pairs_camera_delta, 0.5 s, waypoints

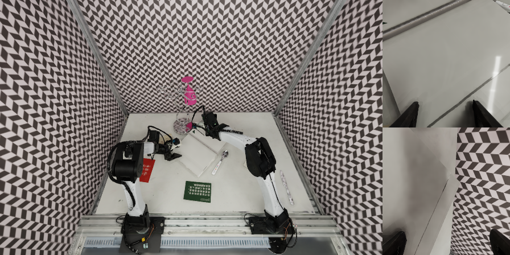R 125 -30 1016, 6 -26 96, -4 -97 -25, 92. L -80 148 980, 79 17 58, 24 79 -56, 64. Camera 881, -1 -63 -78

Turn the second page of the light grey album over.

R: position x=-5 y=+3 z=+10 rotation rx=-0.4 ry=-2.5 rz=+0.7 grip=+1 | L: position x=-2 y=+6 z=+6 rotation rx=-0.7 ry=-1.8 rz=+0.9 grip=+1
